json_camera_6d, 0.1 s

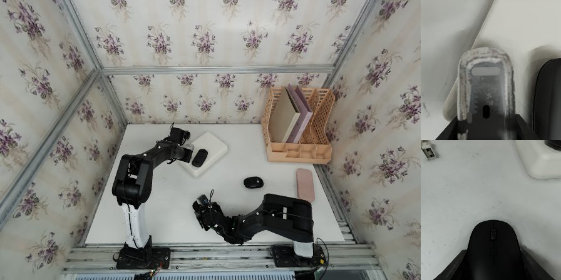R -38 316 878, -55 -13 83, 76 -49 42, 58. L -135 82 1017, 17 21 96, 94 26 -22, 56. Camera 895, 0 -64 -77
{"right": {"position": [-0.038, 0.316, 0.878], "rotation": [-0.354, -0.859, -0.370, 0.759, -0.495, 0.423], "gripper": 0.058}, "left": {"position": [-0.135, 0.082, 1.017], "rotation": [0.294, -0.944, 0.150, 0.941, 0.259, -0.217], "gripper": 0.056}}

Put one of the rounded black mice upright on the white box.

{"right": {"position": [-0.038, 0.285, 0.847], "rotation": [-0.344, -0.864, -0.367, 0.770, -0.484, 0.416], "gripper": 0.041}, "left": {"position": [-0.135, 0.082, 1.017], "rotation": [0.294, -0.944, 0.150, 0.941, 0.259, -0.217], "gripper": 0.068}}
